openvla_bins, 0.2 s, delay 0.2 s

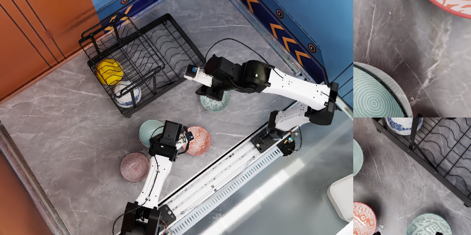R 81 -105 1221, -55 4 83, 26 -94 22, 39. L -60 106 1359, -16 -3 99, 40 91 9, 5. Camera 1426, 0 -28 -96

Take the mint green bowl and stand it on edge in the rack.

116 140 123 123 131 121 108 131 123 122 133 111 140 0
